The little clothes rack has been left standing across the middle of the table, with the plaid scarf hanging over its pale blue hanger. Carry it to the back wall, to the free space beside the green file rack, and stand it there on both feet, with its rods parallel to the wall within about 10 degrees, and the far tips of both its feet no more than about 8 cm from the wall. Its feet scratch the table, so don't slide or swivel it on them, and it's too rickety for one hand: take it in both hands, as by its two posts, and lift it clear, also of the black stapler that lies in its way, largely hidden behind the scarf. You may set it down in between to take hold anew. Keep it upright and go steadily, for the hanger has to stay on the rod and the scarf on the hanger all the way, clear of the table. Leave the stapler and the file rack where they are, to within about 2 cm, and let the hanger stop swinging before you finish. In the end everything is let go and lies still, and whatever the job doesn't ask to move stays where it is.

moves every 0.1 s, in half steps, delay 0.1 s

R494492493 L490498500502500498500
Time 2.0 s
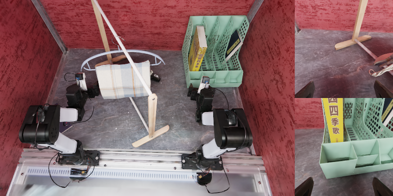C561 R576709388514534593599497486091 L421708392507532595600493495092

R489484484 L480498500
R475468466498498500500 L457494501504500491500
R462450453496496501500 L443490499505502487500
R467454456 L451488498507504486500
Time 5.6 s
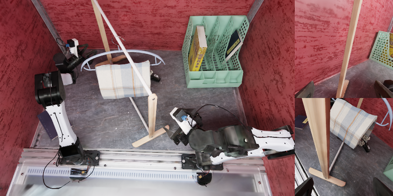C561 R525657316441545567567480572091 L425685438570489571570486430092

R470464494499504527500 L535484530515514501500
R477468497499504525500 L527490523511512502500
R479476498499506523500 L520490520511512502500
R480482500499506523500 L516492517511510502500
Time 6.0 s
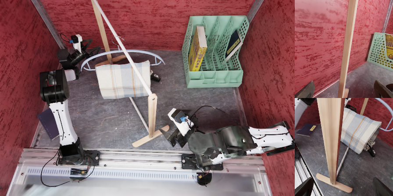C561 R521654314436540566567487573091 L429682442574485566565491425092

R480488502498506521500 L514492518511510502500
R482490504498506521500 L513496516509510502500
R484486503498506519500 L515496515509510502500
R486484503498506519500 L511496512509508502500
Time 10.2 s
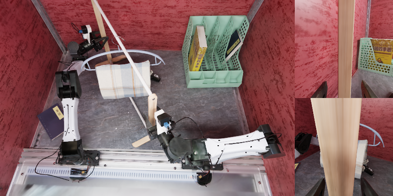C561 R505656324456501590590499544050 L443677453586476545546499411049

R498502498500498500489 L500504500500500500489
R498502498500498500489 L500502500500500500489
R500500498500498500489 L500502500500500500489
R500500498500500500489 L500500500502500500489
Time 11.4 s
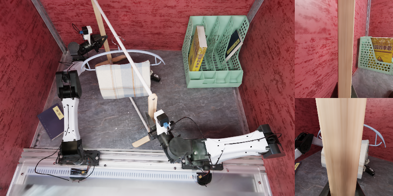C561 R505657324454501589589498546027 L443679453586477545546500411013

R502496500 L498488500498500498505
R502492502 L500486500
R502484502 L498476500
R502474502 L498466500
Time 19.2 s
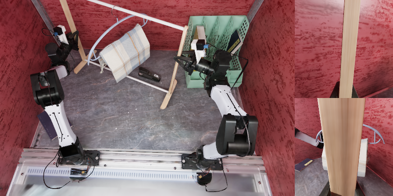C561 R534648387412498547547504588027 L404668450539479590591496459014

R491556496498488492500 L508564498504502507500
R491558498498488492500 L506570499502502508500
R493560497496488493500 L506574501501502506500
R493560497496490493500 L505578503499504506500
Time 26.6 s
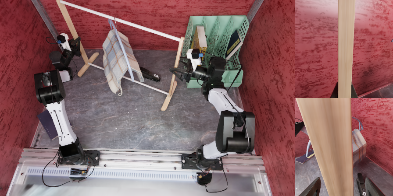C561 R532658385411502545546503589068 L404678449540476589591499459013

R510496510504548499500 L496506501
R513510514500554500500 L496506501
R518514517496558501500 L496506501
R523518522494562501500 L496506501
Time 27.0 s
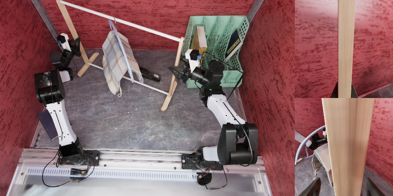C561 R531655384424500566566499576068 L404678449540476589591499459013

R527522521494564501500 L498506500
R531522520494564501500 L498506500
R533522520494566499500 L498506500
R537520519494566499500 L500506500
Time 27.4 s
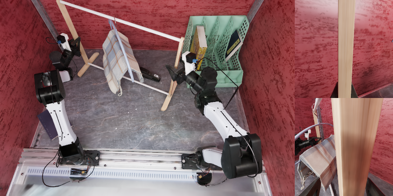C561 R531655385442500581581500558068 L404678449540476589591499459013

R536520517494568499500 L500506500
R540522516494568501500 L500506500
R542524514494568501500 L500506500
R545524511496568501500 L502506500
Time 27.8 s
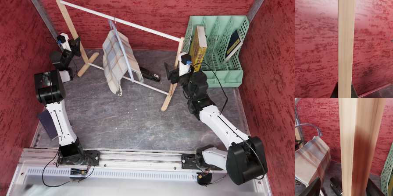C561 R531655386466501594594499534068 L404678449540476589591499459013

R545522509496570501500 L502504500
R542520508496570501500 L500504500
R539518510496570501500 L500504500
R538506508500568500500
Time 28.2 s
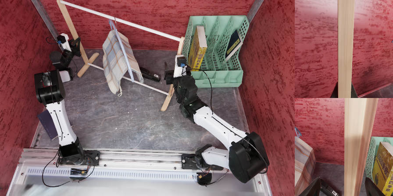C561 R532658386494504600600497507068 L404678449540476589591499459013

R536492507505568503500
R535490503505568503500
R533490501505562505500
R530492498505556505500
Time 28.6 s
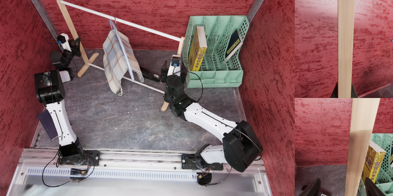C561 R533658387522504597597495478068 L404678449540476589591499459013

R528494496505544505500
R522498498505532505500
R516498499506522507500
R509498502506514507500
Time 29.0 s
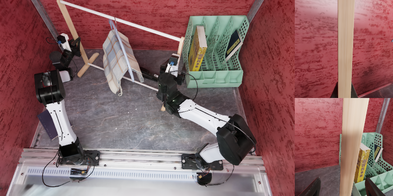C561 R537657386539502592592494462068 L404678449540476589591499459013

R503498504506508507500
R499500504505504505500
R497502505503502505500
R495502505
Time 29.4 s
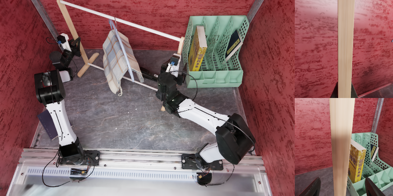C561 R537657386541502591591496459068 L404678449540476589591499459013

R496500503
hold
hold
hold
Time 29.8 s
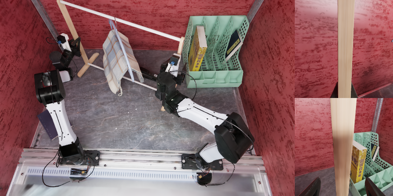C561 R537657386542502591591498458068 L404678449540476589591499459013

R501502504500502500495 L500502502
R500502508500502500495 L501500504
R500502508500502500489
R503500504500502500489
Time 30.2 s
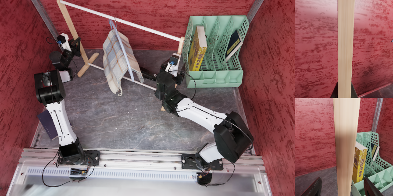C561 R536657387542502591591498458057 L404678449540476589591499459013

R504498501500502500489
R504498501500502500489
R504498501500500500489
R504500501500500498489
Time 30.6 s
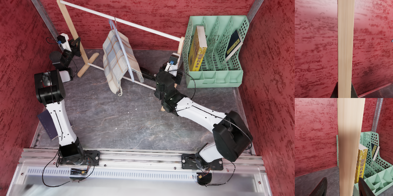C561 R536657387542502591591498458041 L404678449540476589591499459013

R502500500500500498489
R502500500500500498489
R502502500500500498489
R502502500500500498489 L496498501
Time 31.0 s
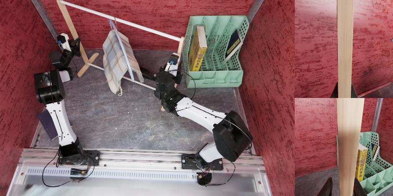C561 R536657387542501591591499458025 L404679449540476588591500458013

R502502500500500498489 L496498501
R502504500498500498489 L496498501
R502504500498500498490 L496498503
R500504500498498498492 L498498502
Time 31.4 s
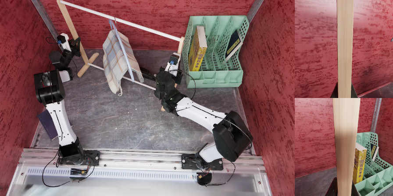C561 R537656387544501590590499456012 L404679449540476588591500458012

R496504501498498498493
R496504501498498498495
R498504500498498498495
R498498500498498498505 L498492500
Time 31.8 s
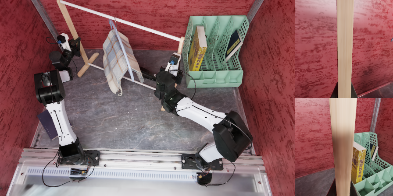C561 R537656387544501590590499456012 L404679449540476588591500458013

R498494500 L498488500
R498476500 L498472500
R498460500 L498452500
R498436500 L498428498
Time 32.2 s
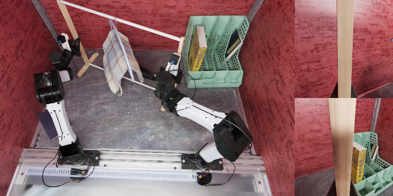C561 R537656387543502590590499457012 L404678450541477588591500458012

R500414498 L499404496
R503404495 L500386492
R507400493 L502370489508498500500
R508412490507500503500 L500366488515498501500
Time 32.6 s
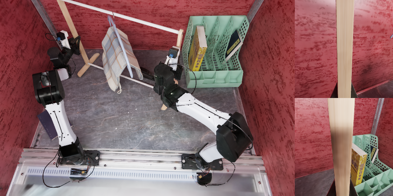C561 R535648389543504590590495457012 L404678451541484590590495457013

R508422488509500504500 L497360486518496500500
R509436486509498506500 L494362483525494501500
R507440486511498506500 L496362480527494503500
R507444486512498508500 L496362480529494502500
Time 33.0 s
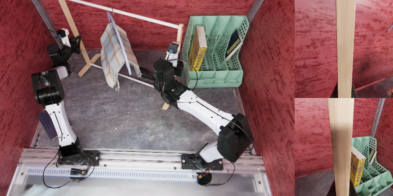C561 R536645389543505590590493457012 L405678452543489590590493456013

R508446488512498508500 L494362481531494502500
R506446489512498508500 L494362481531494502500
R508446488512500508500 L494362479531494502500
R506450491512500508500 L494364479531494502500
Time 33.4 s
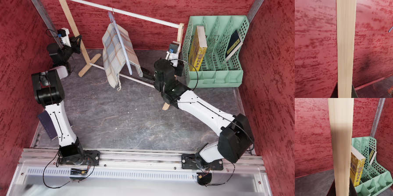C561 R536644388543505590590492457012 L406677452543490590589492456013

R505460493512500508500 L490372482531494502500
R503474495510500508500 L491392484529494502500
R502490498506500507500 L491420486525494501500
L492450489518496500500
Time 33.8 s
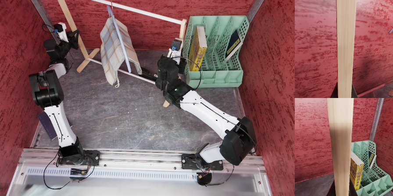C561 R537637387542501591591496458012 L405665451541484590590496458013

R498508502 L494470491515498501500
R498510502 L496480493513500502500
R498510502 L499486494511500502500
R500510502 L501492496506500501500
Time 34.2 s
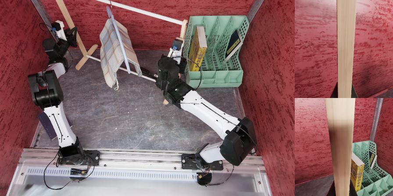C561 R537637387542501591591499458012 L404661450540478589591498459013

R498510502
R498510502 L504504499
R498510502 L506508499
R498508502 L506508499
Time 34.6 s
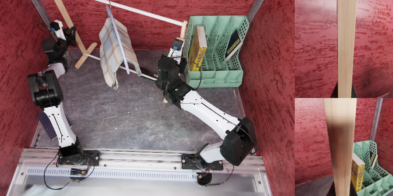C561 R537637387542501591591499458012 L404660450539477589591498459013

R498508502 L506508501
R498508502 L506508501
R498508502 L506508501
R498508502 L506508501
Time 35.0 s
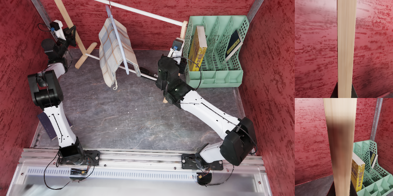C561 R537637387542501591591499458012 L404660450539477589591499459013

R498508502 L504508501
R498506502 L504508501
R500506502 L504508499
R500506502 L504508499
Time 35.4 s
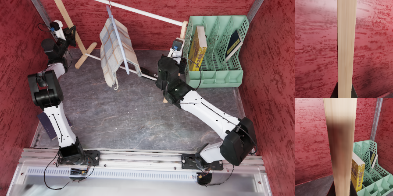C561 R537637387542501591591499458012 L404660450539477589591499459013

R498506502 L504508501
R498506500 L504508501
R498504500 L504508499
L502506500
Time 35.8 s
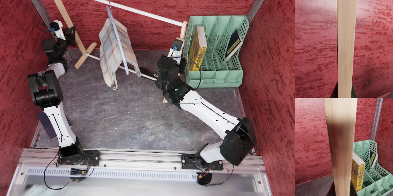C561 R536638387542501591591500458012 L403660450539477589591499460013

L502506500
L502504500
L502504500
L502504500
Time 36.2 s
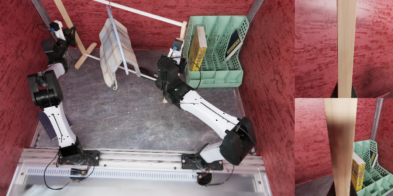C561 R536638387542502591591499458012 L403660450539477589592499460013

hold
hold
hold
hold
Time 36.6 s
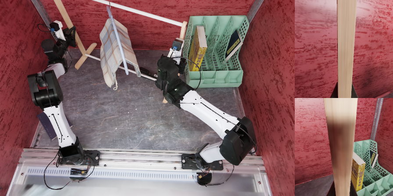C561 R536638387542502591591499458012 L403660450539477589592499460013

hold
hold
hold
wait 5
R503500504500500498490 L498500500500500500490
